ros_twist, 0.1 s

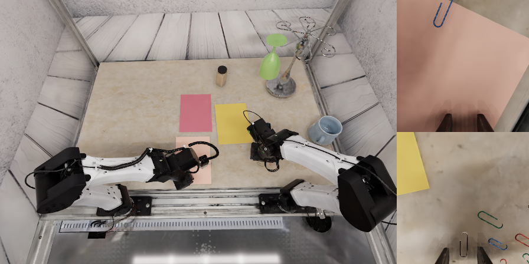R 190 -233 22, 24 -8 -97, -17 -98 4, 29. L 109 65 15, 15 -28 -95, -91 -42 -2, 22. Camera -122 9 825, 47 1 -88, -1 -100 -2

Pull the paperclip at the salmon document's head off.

right_twist: {linear: {x: 0.000, y: 0.000, z: 0.000}, angular: {x: 0.00, y: 0.00, z: 0.00}}
right_gripper: {position: 0.029}
left_twist: {linear: {x: 0.000, y: 0.000, z: 0.000}, angular: {x: 0.00, y: 0.00, z: 0.00}}
left_gripper: {position: 0.022}
